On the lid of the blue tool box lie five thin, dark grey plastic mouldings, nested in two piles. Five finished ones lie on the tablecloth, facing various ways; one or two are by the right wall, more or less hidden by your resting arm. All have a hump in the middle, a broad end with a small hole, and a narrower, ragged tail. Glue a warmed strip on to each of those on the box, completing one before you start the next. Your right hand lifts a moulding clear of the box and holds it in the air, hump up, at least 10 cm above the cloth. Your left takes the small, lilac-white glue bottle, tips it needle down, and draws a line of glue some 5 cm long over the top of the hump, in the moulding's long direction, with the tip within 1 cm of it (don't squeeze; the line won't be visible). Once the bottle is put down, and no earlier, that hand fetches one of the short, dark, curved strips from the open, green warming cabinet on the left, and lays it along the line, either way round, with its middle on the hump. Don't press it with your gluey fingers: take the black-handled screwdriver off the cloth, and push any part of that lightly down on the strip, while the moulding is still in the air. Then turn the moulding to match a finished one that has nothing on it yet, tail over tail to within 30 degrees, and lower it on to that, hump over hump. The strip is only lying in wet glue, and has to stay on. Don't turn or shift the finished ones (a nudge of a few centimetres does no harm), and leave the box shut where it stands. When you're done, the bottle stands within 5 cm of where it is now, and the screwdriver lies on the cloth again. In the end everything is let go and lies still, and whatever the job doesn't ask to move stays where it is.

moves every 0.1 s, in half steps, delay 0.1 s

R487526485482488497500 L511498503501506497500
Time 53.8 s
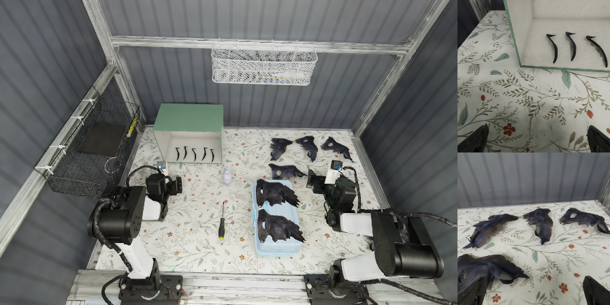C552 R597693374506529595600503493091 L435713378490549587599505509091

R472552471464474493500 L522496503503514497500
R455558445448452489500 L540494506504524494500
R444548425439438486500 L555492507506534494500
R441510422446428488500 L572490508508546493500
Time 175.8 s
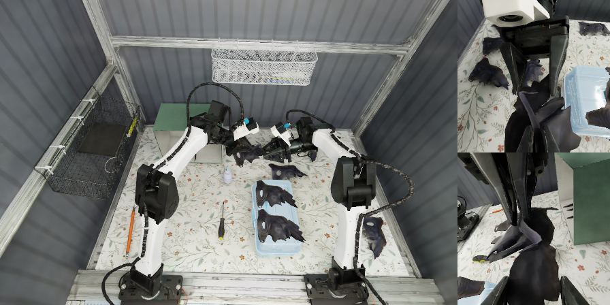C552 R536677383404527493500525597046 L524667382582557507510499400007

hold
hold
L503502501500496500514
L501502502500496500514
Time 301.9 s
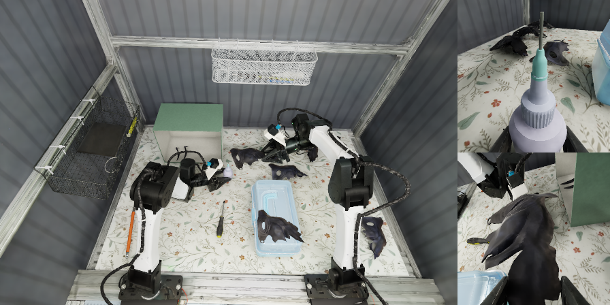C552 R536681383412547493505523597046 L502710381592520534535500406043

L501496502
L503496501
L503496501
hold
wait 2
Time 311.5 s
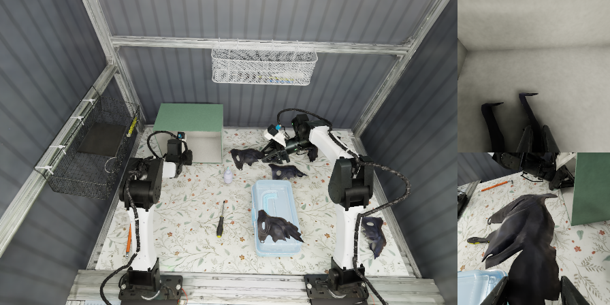C552 R536682383412547493505523597046 L449718418506558581600500492007

L498468482
L500472485
L500476485
L500476485
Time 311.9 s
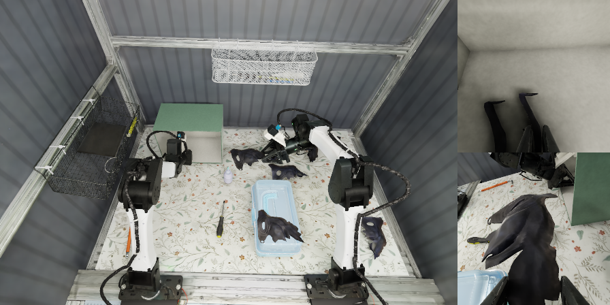C552 R536682383412547493505523597046 L449717418506559581600500492007

L500476485
L499476490
L501484496
hold
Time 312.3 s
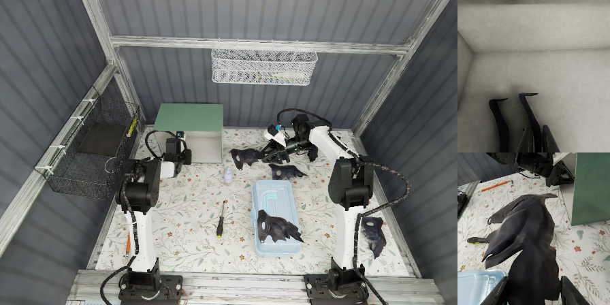C552 R536682383412547493505523597046 L449714416506558581600500492007

L499508496
L499508496
L500504500
hold
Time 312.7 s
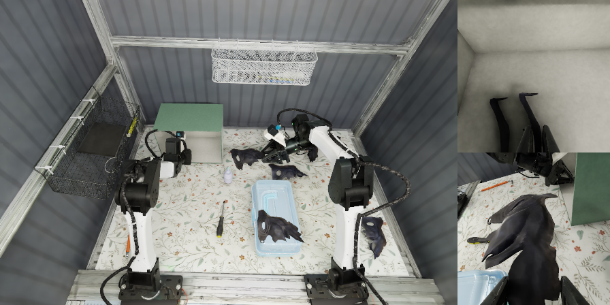C552 R536682383412547493505523597046 L449714416506559581600500492007

hold
L500496494504500499500
L499490484506500498500
L498490454504502499500
L497478438504502501500
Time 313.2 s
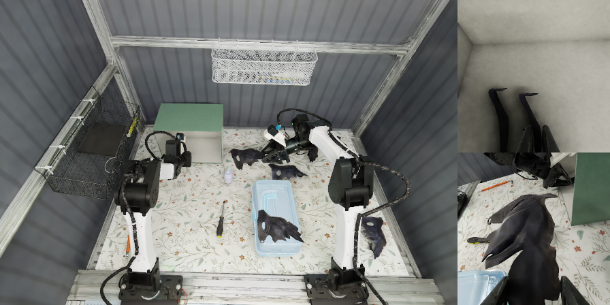C552 R536682383412547493505523597046 L449717412506561579600500492007

L512470427502518506500
L528468424497534511500
L554468420490554516500
L575474406480568517500
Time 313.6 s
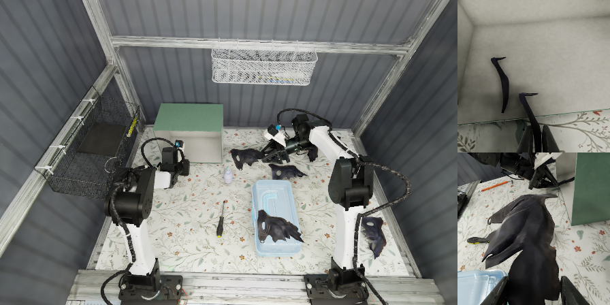C552 R536682383412547493505523597046 L450713399510563577599503485007

L591464405478576509500
L600454405476580504500
L605436414477576495500
L608414430481574485500
